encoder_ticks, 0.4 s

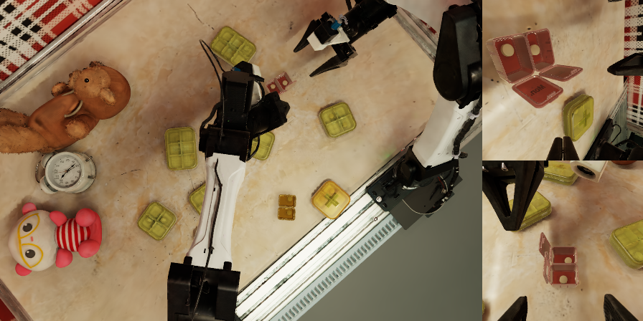R joints -21 117 77 -71 -58 -114, 344 -280 83, 13 86 -50, 99 -15 0, 63. L joints -48 130 102 -27 35 -41, 298 -172 80, -13 -73 -67, -26 -63 73, 0. Camera 218 17 862, 7 -5 -100, -65 -76 0
1811,3383,2927,1244,1392,753,63,1500,3523,3203,1738,2442,1586,0

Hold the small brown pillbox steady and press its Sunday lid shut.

1825,3413,2885,1370,1387,794,63,1498,3558,3264,1701,2448,1595,0
